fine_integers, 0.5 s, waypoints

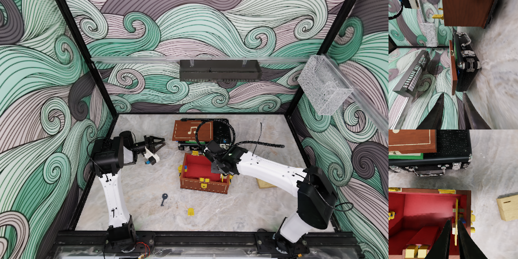R 285 -81 128, 50 -7 -87, -9 -100 3, 14. L 451 213 83, 34 -94 -5, -2 5 -100, 33. Camera -139 40 871, 65 1 -76, 0 -100 0
28544,-8074,12807,29854,-1259,7990,1405,45100,21323,8345,-3664,20905,-19859,3269

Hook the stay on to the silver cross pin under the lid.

28626,-8882,11942,29699,-1764,8639,1500,45105,21325,8359,-3648,20898,-19852,3330
